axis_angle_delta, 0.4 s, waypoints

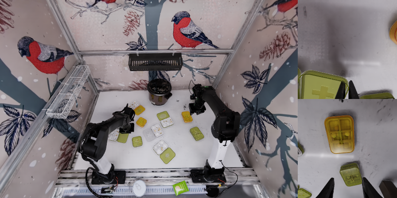R 379 -283 124, -2 -1 -100, 6 -100 1, 42. L 289 208 25, 10 -1 -100, 4 -100 2, 5. Camera -118 50 887, 65 0 -76, -1 -100 -1

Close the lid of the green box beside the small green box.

right position: 0.0 0.0 0.0; gripper: 4.2
left position: -0.5 -0.9 2.7; rotation: -0.96 0.13 -0.23 12.6; gripper: 0.2
